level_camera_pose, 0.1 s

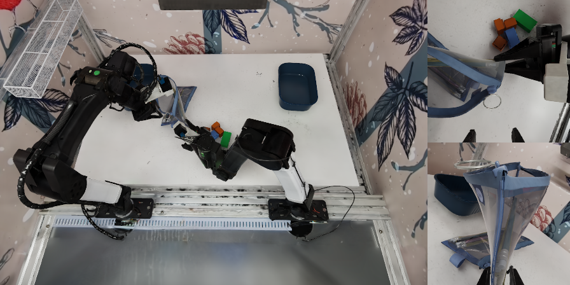R -121 761 491, -51 5 86, 74 -47 47, 15. L -200 648 467, 44 87 22, 38 5 -92, 29. Camera 882, -2 88 47, 100 2 0
R470690373449505586574453547015 L450662367544587522538505408029

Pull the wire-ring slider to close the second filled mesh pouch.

R470690373449505586574453547000 L450662367543587523538505408030
